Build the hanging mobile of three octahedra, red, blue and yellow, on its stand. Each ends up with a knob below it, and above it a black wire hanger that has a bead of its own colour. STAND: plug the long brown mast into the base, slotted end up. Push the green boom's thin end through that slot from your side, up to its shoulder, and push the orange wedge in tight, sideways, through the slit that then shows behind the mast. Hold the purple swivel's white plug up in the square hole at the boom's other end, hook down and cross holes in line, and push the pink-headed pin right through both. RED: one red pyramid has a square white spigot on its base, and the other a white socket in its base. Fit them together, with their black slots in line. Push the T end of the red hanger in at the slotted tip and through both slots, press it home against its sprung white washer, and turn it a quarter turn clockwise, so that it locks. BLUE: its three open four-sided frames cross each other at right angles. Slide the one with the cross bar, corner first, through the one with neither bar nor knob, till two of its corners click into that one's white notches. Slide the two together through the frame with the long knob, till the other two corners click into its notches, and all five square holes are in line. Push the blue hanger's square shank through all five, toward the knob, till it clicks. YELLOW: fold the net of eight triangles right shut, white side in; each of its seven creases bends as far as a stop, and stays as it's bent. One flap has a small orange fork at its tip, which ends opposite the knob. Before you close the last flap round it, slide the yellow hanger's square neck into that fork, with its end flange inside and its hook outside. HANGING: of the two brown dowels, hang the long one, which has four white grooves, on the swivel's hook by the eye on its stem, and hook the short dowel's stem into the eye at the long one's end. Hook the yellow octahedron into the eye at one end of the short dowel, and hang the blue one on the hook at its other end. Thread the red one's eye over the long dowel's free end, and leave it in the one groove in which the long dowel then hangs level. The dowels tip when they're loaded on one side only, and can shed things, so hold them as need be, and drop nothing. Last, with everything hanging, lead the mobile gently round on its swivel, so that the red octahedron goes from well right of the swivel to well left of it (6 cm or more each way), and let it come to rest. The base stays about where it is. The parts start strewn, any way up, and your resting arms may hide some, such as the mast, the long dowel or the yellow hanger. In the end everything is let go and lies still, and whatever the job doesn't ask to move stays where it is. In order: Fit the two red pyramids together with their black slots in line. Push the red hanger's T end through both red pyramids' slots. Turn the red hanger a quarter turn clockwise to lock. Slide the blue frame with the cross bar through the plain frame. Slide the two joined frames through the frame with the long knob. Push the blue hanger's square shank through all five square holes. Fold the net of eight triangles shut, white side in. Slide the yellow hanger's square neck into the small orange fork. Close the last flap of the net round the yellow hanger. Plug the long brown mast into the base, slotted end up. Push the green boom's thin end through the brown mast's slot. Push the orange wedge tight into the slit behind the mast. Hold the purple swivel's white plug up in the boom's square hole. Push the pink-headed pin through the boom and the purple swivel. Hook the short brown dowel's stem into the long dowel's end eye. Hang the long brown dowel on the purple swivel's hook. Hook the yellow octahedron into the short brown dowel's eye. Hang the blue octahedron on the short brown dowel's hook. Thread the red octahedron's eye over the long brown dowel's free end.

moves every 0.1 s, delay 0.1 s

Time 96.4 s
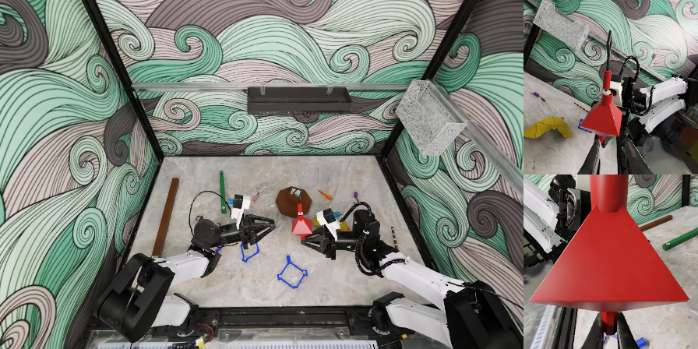C549 R531672335402517509514533593013 L509652339597482514503451413024

R544528493493504492490 L500497502
R531522489493501494490
R528518487493500496490
R530515487494500497490
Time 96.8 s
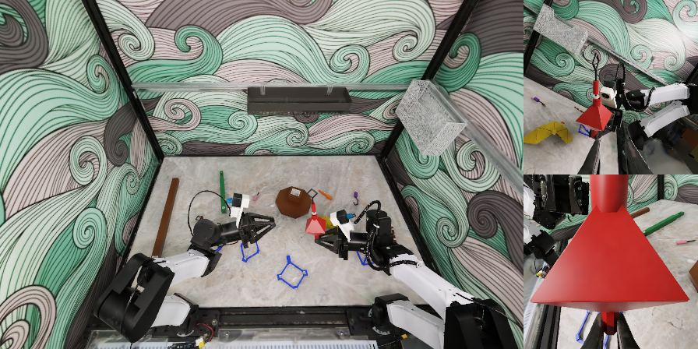C549 R543677338405525519527529592013 L508650339597480514503452412024

R536513490495503498490
R537512489495503498490
R535513486494502499490
R528511484493501501490
